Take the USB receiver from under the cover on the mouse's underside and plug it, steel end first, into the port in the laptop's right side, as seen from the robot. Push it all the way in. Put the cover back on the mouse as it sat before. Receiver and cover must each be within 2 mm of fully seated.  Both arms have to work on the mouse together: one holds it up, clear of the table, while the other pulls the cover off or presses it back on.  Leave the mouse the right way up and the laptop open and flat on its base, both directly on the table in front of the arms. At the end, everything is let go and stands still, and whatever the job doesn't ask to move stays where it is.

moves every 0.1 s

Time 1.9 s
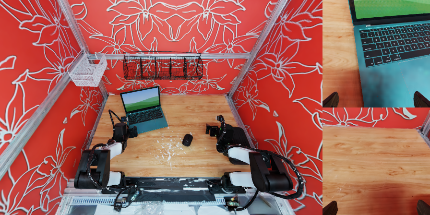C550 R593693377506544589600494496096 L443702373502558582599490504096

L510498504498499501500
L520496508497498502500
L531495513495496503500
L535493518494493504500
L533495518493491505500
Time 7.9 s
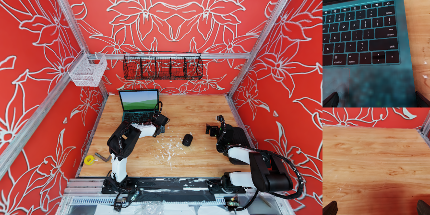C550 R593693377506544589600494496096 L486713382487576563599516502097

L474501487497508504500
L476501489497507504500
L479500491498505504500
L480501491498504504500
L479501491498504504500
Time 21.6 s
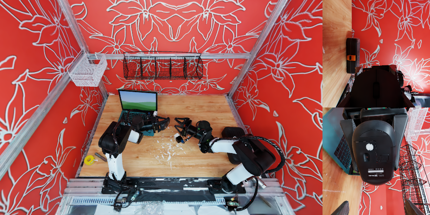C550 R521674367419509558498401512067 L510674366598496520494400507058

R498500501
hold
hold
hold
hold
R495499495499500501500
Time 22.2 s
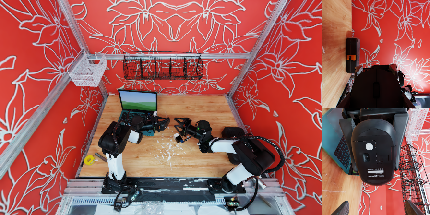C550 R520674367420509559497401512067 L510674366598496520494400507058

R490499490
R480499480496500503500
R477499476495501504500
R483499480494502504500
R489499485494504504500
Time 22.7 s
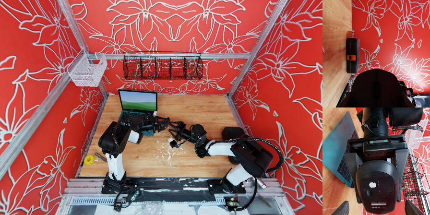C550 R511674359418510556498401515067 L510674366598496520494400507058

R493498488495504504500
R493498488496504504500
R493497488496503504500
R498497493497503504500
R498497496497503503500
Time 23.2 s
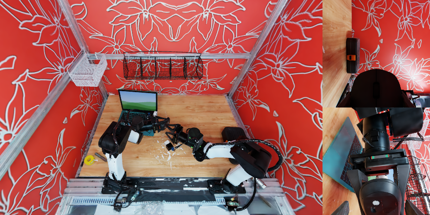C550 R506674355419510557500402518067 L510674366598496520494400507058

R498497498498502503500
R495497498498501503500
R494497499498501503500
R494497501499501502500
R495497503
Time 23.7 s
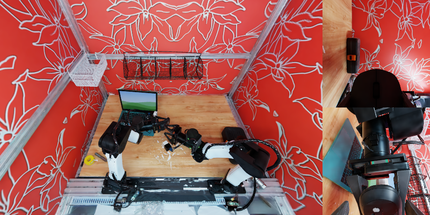C550 R504674355419510558501402519067 L510674366598496520494400507058

R497497503
R499498502
hold
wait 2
R498500501
R497500502
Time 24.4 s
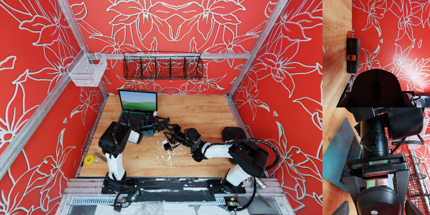C550 R503674355419510558502402520067 L510674366598496520495400507058

R495500504
R495498504
R496497503
R498497501
hold
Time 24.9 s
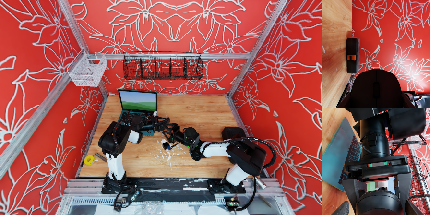C550 R502674357419510558502402520067 L510674366598496520495400507058

hold
R500499500499500502495
R500499500499500502495
R500499500500500502490
R500498500500500501490
R500499500500500501490
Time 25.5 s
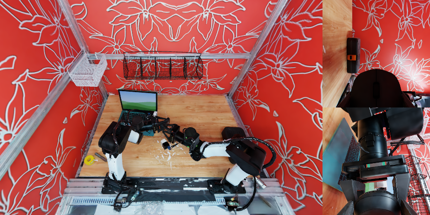C550 R502674357419509558503402520056 L510674366598496520495400508058

R501501500500500500492
R501501500500500500495
R501501500500500500495
R501501500500500500505
hold
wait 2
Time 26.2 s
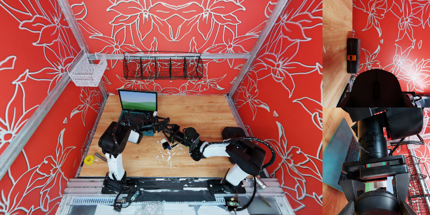C550 R502674357419509558503402520054 L509674366598496520495400508058

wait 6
R502500498
R503500497
R504500497
R505500496
R505500497
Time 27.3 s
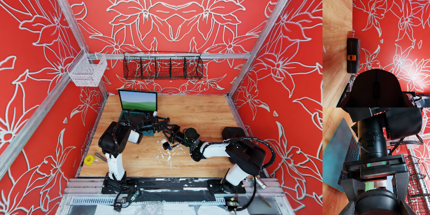C550 R502674356419508558504402519053 L509674366598496520495400508058

R504500497
R503500498
R502500497
R502500498
R502500498
hold
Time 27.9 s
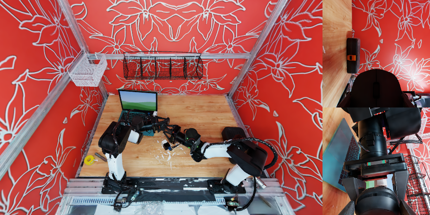C550 R503674356419509559504402520053 L509674366598496520494400507058

hold
hold
hold
R505499497500500500509
R510499493
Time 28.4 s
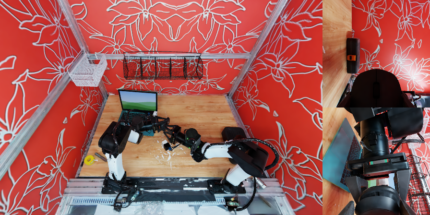C550 R504675355420510558503402521053 L509674366598496520494400507058

R525500483
R536498475
R543502480496502497500
R542504488491504494500
R536511503483507487500
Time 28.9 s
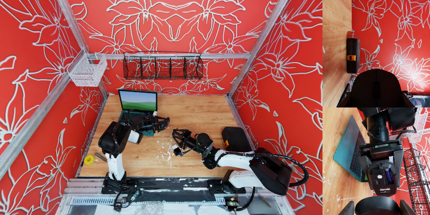C550 R519674348422514561501403524054 L509674366598496520494400507058

R533525511474508480500
R531536516467509475500
R531537516465510473500
R533538512464510473500
R534540509463510473500
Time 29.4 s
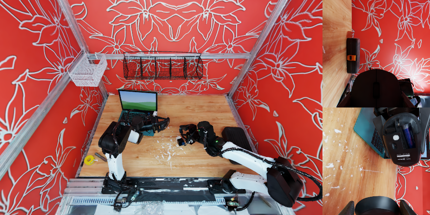C550 R531679356440553560484418556054 L509674366598496520494400507058

R537542509462511472500
R538540507462511472500
R540536506463511473500
R541533505464511473500
R542531504465511473500
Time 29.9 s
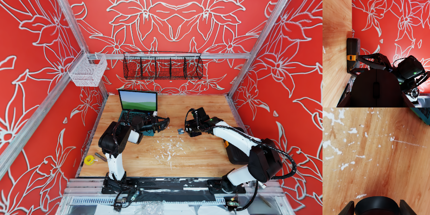C550 R543690364470588537476456587054 L509674366598496520495400507058

R542530503465511472500
R540530501466510474500
R539531499468510476500
R531537492475507482500
R522541489483504487500
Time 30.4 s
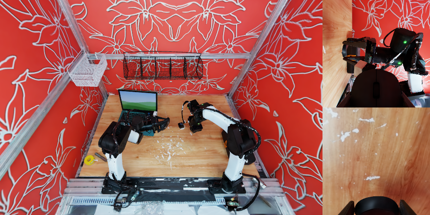C550 R554702370497600508482492598054 L509674366598496520495400507058

R514537487489501492500
R508534490493500495500
R505524495495500497500
R503517498497500498500
R502511499497500499500
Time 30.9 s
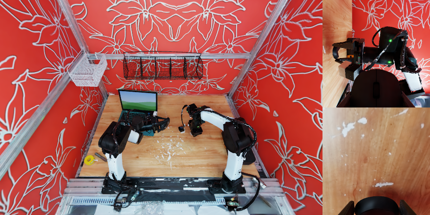C550 R556709367501600503483497598054 L509674366598496520495400507058

R503510498497499498500
R503510497496499498500
R503510496496499498500
R503509496496499498500
R503505497
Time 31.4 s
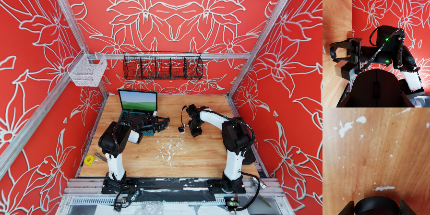C550 R557711367502600501483499599054 L509674366598496520495400507058

R502501498
R502500498
R502499499
R501499499
hold
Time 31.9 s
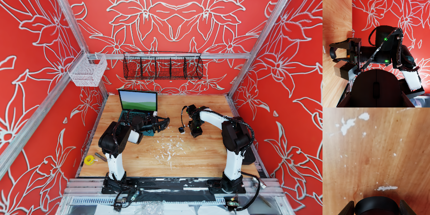C550 R557711366503600500482501598054 L509674366598496520495400507058

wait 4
R499499502
R499499502
R499499501
hold
R499502501
R499505501
R499508501
R499511501
R499512501
